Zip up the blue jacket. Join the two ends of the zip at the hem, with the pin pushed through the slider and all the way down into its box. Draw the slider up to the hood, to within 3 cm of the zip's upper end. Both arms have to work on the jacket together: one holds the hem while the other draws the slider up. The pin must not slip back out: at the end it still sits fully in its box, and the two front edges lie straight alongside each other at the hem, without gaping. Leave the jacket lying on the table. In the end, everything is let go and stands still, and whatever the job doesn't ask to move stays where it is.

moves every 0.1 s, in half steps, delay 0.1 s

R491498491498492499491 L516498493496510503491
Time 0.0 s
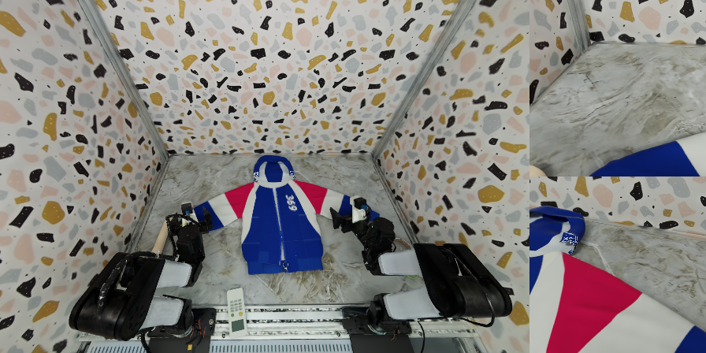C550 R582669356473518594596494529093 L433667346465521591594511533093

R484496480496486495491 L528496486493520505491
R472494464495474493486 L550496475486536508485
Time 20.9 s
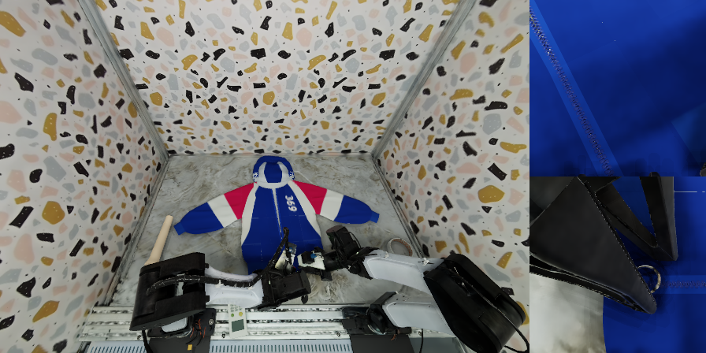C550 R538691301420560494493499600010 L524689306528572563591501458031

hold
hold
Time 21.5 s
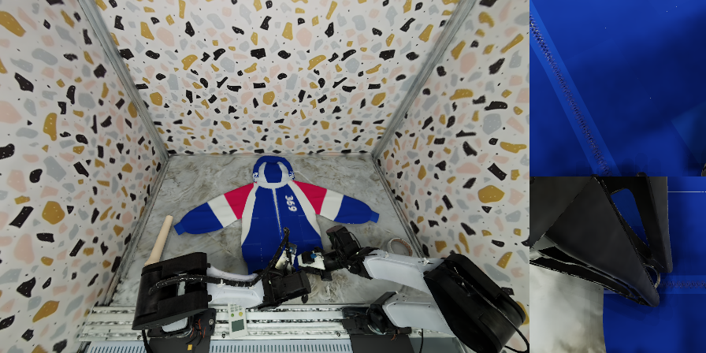C550 R538691301420560494492499600010 L525690306529572563591500458018

L500500500500498500482
L498500499500498500482
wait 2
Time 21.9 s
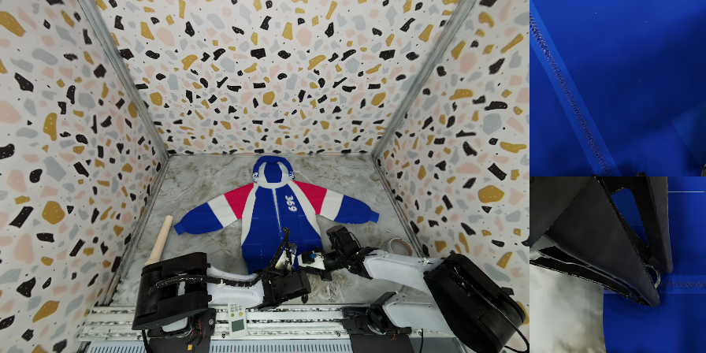C550 R538691301420560494492499600010 L525690306529572563591500458018

hold
hold
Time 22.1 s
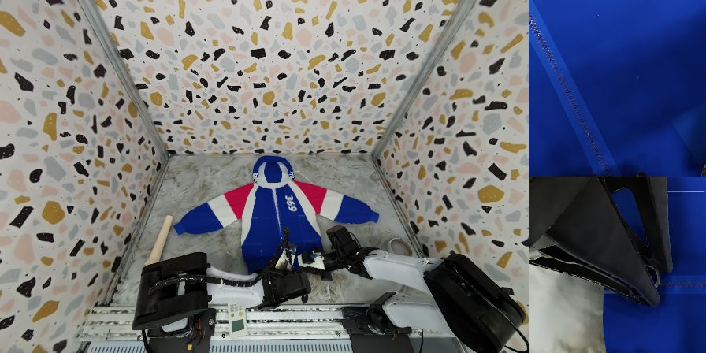C550 R538691301420560494492499600010 L525690306529572563591500458018

L497500517
L496500532
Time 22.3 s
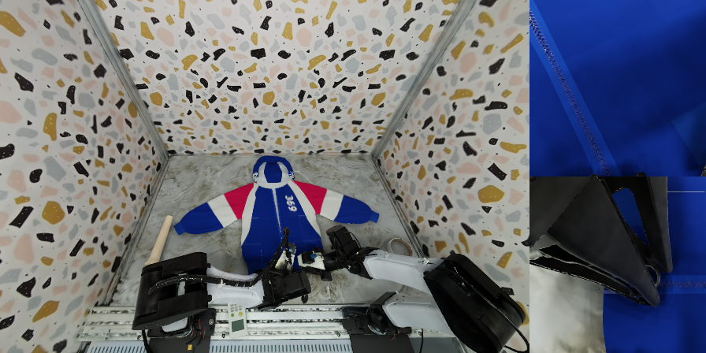C550 R538691301420560494492499600010 L525690306529572563591500459018

L495498559
L494498581
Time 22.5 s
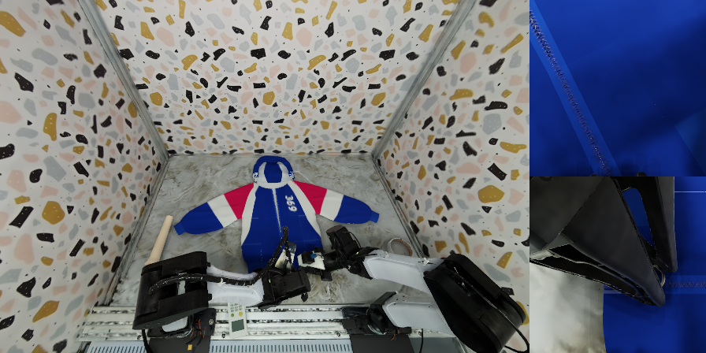C550 R538691301420560494492499600010 L525690308529573563591499459018

L493498604
L491498616
